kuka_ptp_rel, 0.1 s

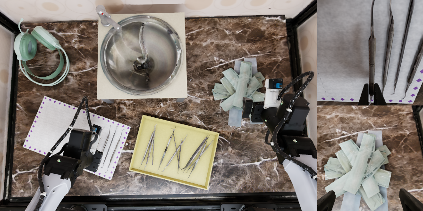R joints -5 89 54 -16 -3 -5, 401 -331 115, 63 0 -78, 1 -100 1, 94. L joints -12 82 40 -45 -1 7, 213 260 34, 6 0 -100, -34 -94 -2, 6. Camera 282 2 885, 13 1 -99, -1 -100 -2

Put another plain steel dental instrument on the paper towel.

L: PTP_REL {A1 0.14, A2 0.36, A3 -0.51, A4 0.92, A5 0.04, A6 0.13}
L: GRIP(0.0)
